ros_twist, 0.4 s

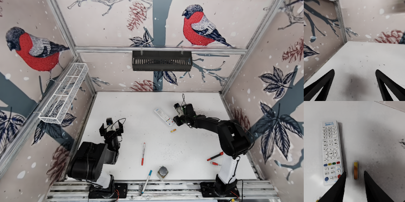R 447 -122 33, 55 30 -78, 48 -88 0, 38. L 358 335 111, 94 30 -17, 29 -95 -7, 91. Camera -99 85 884, 64 -2 -76, -1 -100 2

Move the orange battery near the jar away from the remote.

right_twist: {linear: {x: 0.017, y: 0.006, z: -0.022}, angular: {x: -0.01, y: 0.00, z: -0.02}}
right_gripper: {position: 0.031}
left_twist: {linear: {x: 0.000, y: 0.000, z: 0.000}, angular: {x: 0.00, y: 0.00, z: 0.00}}
left_gripper: {position: 0.091}
